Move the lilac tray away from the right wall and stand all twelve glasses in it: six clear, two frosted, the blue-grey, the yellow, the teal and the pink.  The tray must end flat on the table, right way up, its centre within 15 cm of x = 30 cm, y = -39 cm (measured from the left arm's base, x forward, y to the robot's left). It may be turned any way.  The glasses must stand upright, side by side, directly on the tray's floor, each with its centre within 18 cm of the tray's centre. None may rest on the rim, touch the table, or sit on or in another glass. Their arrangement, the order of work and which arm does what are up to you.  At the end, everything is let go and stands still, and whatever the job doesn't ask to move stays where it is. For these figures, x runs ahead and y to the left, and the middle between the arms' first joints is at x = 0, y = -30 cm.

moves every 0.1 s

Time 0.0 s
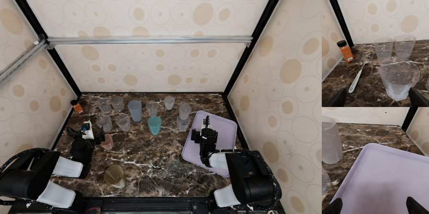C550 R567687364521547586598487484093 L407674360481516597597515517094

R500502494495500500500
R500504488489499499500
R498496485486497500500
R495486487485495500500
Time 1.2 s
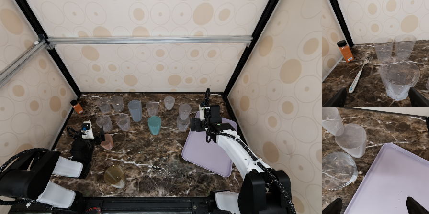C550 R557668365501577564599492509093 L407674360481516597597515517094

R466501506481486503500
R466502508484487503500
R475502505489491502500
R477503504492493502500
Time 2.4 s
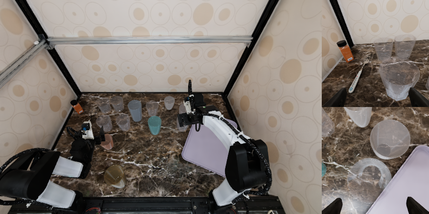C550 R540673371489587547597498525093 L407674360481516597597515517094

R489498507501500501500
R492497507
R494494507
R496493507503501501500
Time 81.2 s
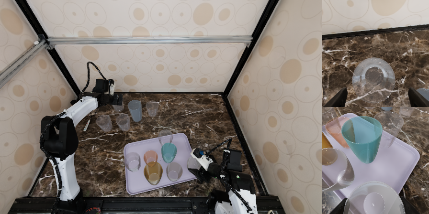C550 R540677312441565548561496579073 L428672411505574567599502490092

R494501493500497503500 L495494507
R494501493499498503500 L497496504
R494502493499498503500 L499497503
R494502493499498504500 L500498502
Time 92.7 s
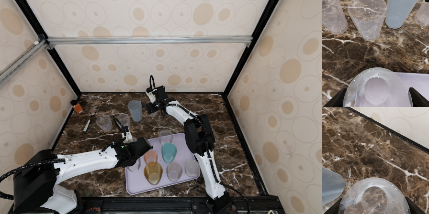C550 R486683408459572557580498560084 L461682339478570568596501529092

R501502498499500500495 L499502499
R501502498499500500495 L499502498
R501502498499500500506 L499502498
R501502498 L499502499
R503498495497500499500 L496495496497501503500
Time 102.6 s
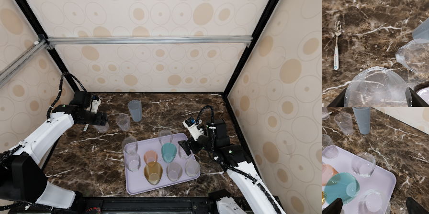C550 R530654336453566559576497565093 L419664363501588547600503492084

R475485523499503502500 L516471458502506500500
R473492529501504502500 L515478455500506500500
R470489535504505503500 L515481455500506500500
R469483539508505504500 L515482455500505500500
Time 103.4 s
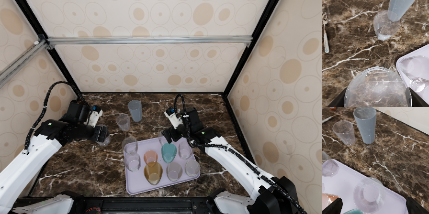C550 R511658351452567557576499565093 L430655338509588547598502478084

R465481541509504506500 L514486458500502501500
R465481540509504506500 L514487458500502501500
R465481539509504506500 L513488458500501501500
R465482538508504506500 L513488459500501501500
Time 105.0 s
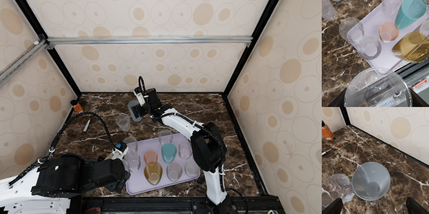C550 R469659389447555565576498565093 L464649293521589541588502452084

R480494519501503501500 L521514489504499496500
R484496515501503501500 L520523495504500496500
R486497513501503501500 L520527499504502496500
R490497508 L517528504504502496500
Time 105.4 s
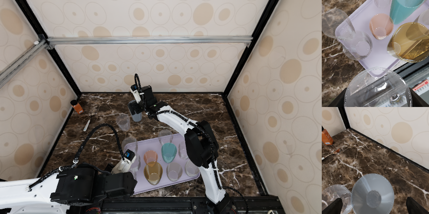C550 R464659393447554565577498564093 L469659290521589540587502450084

R494496505 L515526506504503496500
R497495503 L511516506504503496500
R497494504 L509512506504503496500
R497494504 L507510506504502496500
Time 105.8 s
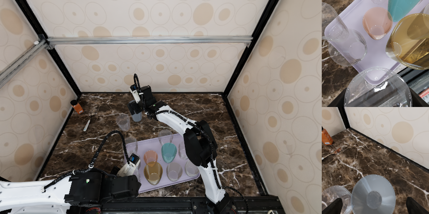C550 R463659394447554565577498564093 L472668290523588541585502448084

R497494504 L504510506503501498500
R497495503 L503508506503501498500
R498499501 L504505506503500498500
R500501501 L503505505
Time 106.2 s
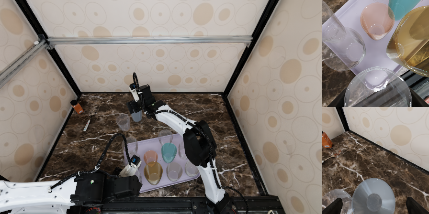C550 R462657394448553567578498563093 L473673291524588541585502448084

L502503505
L501502505
L500502505502500500500
L499504504
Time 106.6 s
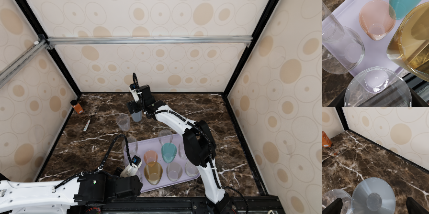C550 R463658394448553567578498562093 L473676292524588542585502448084

L499502504
L499499503
L500496503
L500496502
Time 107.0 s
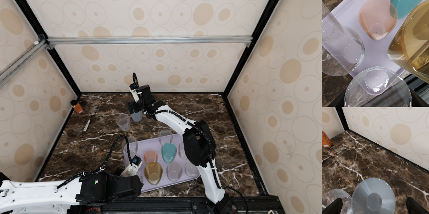C550 R463658394448553567578498562093 L473677292524588542585502448084

L499496502
L498496502
L498496502
L498496502
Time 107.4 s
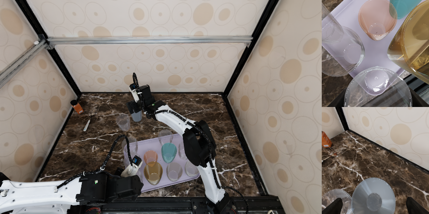C550 R463658394448553567578498562093 L473677292524588542585502447084

L499496502
L499496502
L499497501
L499497501
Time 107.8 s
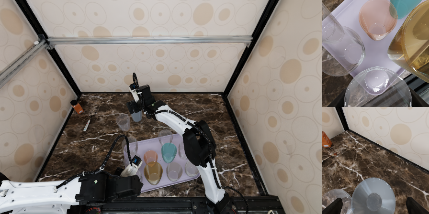C550 R463658394448553567578498562093 L473677292524588542585502447084

L500497501
L500498501
hold
L501498500
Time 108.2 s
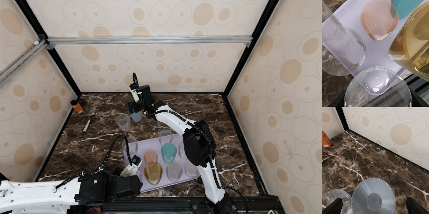C550 R463658394448553567578498562093 L473676293523587543585503447084

L501498500
L501499500
L502499500
L502499500
L502499500
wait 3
R496507504501500501500 L505504501502500496500
R492514508502500502500 L509507503505499493500
R490525510 L503516501504500496500
R490535511501500500500 L495524498501500501500
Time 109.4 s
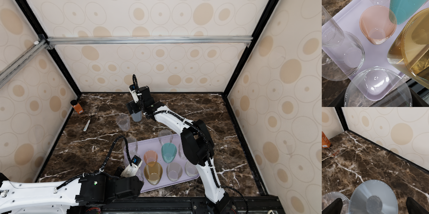C550 R461662396448552567578498562093 L474678294526585546585502448084

R493533508499500499500 L495519497
R495528504 L497512497
R497515502 L499508498
R498506501 L498509498
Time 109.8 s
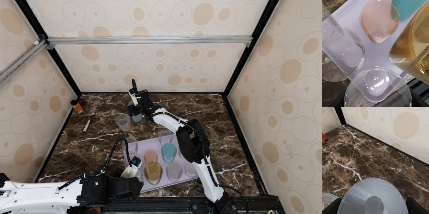C550 R460669398448554566578498562093 L473680294526585546585502448084

R498505500 L497509497
R499506500 L497509497
R500507499499500499495 L497510498
R500508499499500499495 L499509499
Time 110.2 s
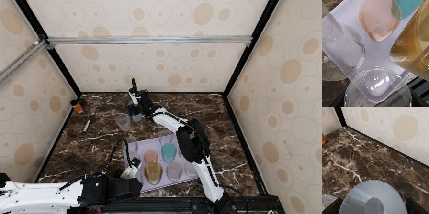C550 R460668398448553567578498562090 L473681293526585545585502448084

R500508499499500499492 L499507499500500501514
R500508499499500499492 L500504499500500500510
R500507499499500499492 L500502499500500500507
R500507498499500499492 L499503500
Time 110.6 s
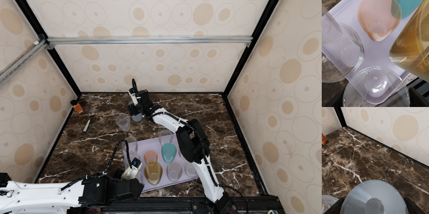C550 R459668398448553567578498562084 L473682293526585546585502448092

R500507498499500499495 L498503500
R500507499499500499495 L497503499
R501507498499500499506 L497503499
R501507498 L498502500
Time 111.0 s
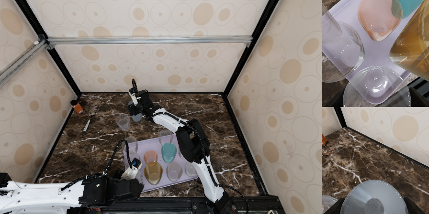C550 R459668398447552567578498562084 L473682293526585546585502448092

R503503496496500497500 L493496499499500504500
R505500493494500495500 L487490498499500507500
R507488492494500495500 L487479498499501507500
R509476492494500495500 L491467498498502505500
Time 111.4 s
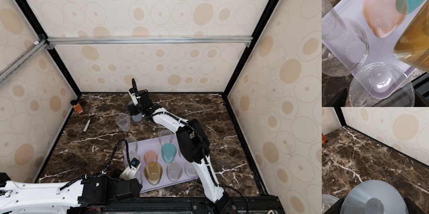C550 R460668398449555566578498562084 L470680293521587545585506448092

R513463493496500497500 L493459503498503503500
R516450495498501499500 L492458506497504502500
R523438498501502502500 L488466515495504502500
R527427498504502503500 L485474521495504501500
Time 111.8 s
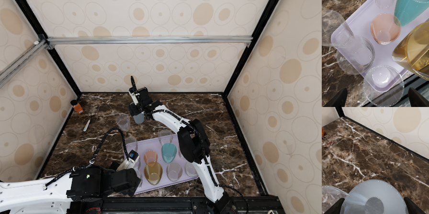C550 R463668395453563562578498562084 L469668297522587544586505449092

R524428500506502505500 L489485513495505501500
R516430502508501507500 L495490502496506501500
R518427501510500507500 L495492507496506500500
R525425500510500507500 L490491519496503499500
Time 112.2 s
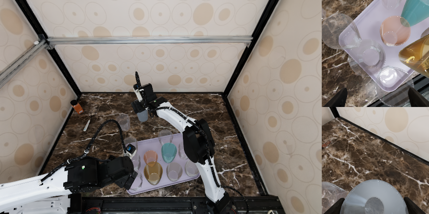C550 R469663396455563563580498560084 L465667302519589542585506448092

R521428499510500507500 L492491517497502498500
R528429498509501507500 L491490518497503498500
R534435498509501507500 L490490521496503498500
R541442495507501505500 L484491529495501498500
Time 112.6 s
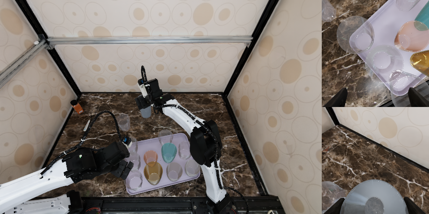C550 R477654397455561565581498558084 L459667310516590540588506452092

R545443494507502505500 L482492531495501498500
R544440493508502505500 L484494530495502499500
R543441489508502505500 L486494531495502499500
R541442485508501505500 L489493533495501499500
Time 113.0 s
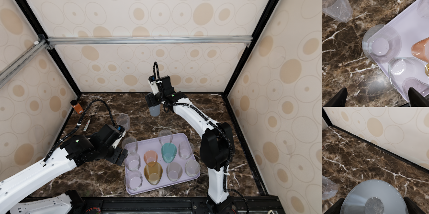C550 R491649396458561568584498554084 L451667321512593536591505458092

R540445482507501504500 L490493534495501499500
R539447478507502504500 L492494536495500499500
R539448476507502504500 L493494536495500499500
R537450471506502504500 L496494537495499499500
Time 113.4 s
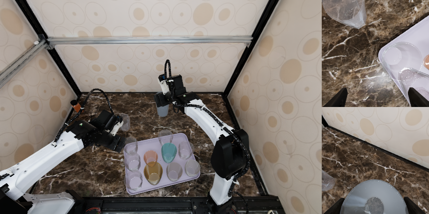C550 R504643391461560569587498550084 L446668334507595532593505463092

R535450470506502504500 L497494537494499499500
R533452466506503503500 L499495537494499499500
R531455463506503503500 L498495537494499499500
R529457461506503503500 L498496535494500498500
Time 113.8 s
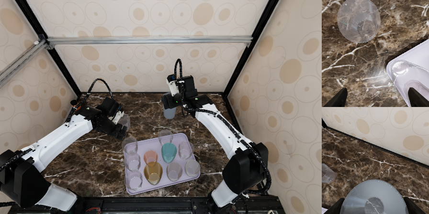C550 R513637382463560571588498547084 L444668347503596527594506467092

R529459461506504503500 L498495535495500498500
R528460461506504503500 L498496536495500498500
R527463460507504503500 L499496537496500498500
R527469461507505503500 L500499535497500497500
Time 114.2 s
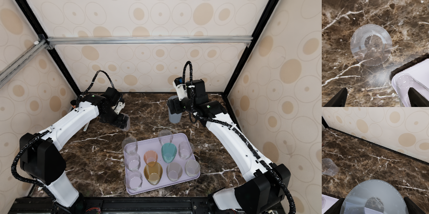C550 R520631371465559573589498545084 L444668361502597524595506470092

R527474462508505504500 L500500531498500497500
R524484467509506504500 L501502525499501497500
R522491472510506505500 L503503522500501496500
R517498482511506506500 L502506514499502497500
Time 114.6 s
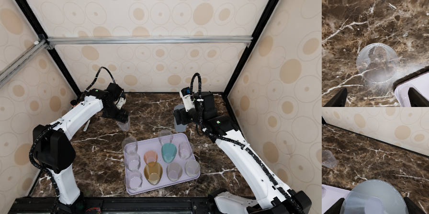C550 R527636359468559574591497542084 L443670369501597524596506471092

R513499491512505506500 L502507509499501497500
R509501497512505506500 L502503506500501496500
R506503501512505506500 L502499506501501496500
R504504503512505506500 L502498505500501496500
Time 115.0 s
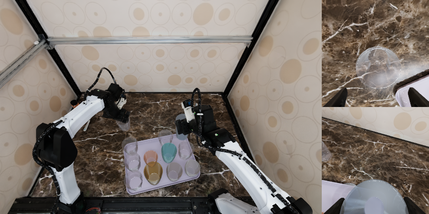C550 R530650356470560574592497539084 L443672370501597523596506471092

R502504505512504506500 L502498503500501497500
R501490507513504506500 L502498503500501497500
R500485507513503506500 L502498503500501497500
R499483507512502506500 L501498503500501497500
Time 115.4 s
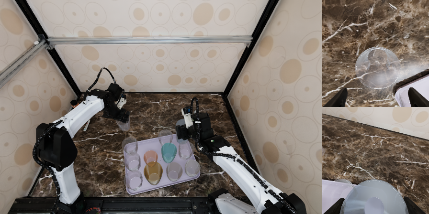C550 R531659355473560575593497536084 L443672370502597523596505471092

R498487505511501506500 L501498503
R498488504509501505500 L502498502
R498485506510501505500 L502498501
R497483507510501505500
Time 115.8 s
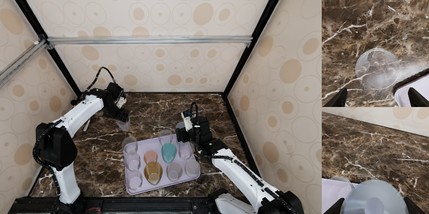C550 R531664354473560575593497536084 L444672371504597523596503471092

R497482507509501505500
R497482506508501505500
R498483506508501504500
R498485505507501504500
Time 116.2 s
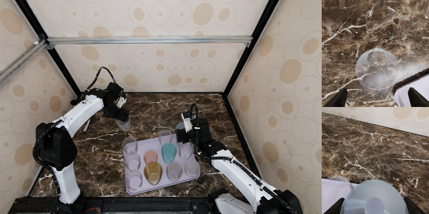C550 R531666354472559576593497536084 L444672371504597523596503471092

R498487505506501504500
R498484506507501504500
R498482506507501504500
R498480506507501504500
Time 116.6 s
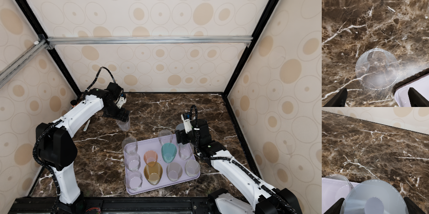C550 R532667354473559576593497536084 L444672371504597523596503471092

R497479506507501504500
R498479506507501504500
R497479506507501504500
R498481505506501504500
